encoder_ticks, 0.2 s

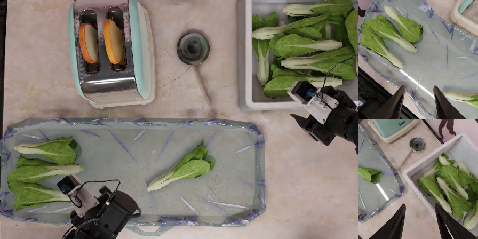R joints -1 106 101 -64 -24 -51, 425 -244 208, 35 41 -84, 81 -59 5, 58. L joints -36 71 52 -66 -23 -72, 208 238 123, 32 27 -91, 62 -79 -2, 58. Camera 366 10 953, 4 3 -100, 0 -100 -3
2034,3250,3203,1316,1770,1462,58,1639,2851,2642,1300,1785,1232,58

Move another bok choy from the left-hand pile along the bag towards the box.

2138,3225,3121,1271,1709,1290,59,1739,2868,2661,1221,1779,1024,58
